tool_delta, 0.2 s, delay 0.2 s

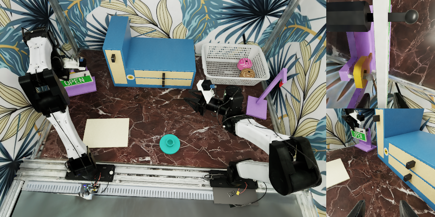R 125 657 462, -85 18 50, 51 0 86, 39. L -445 699 597, -4 99 12, 28 13 -95, 26. Camera 848, 2 86 52, 100 -2 0

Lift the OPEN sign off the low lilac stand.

R500500500500500500501 L500500499500500500474
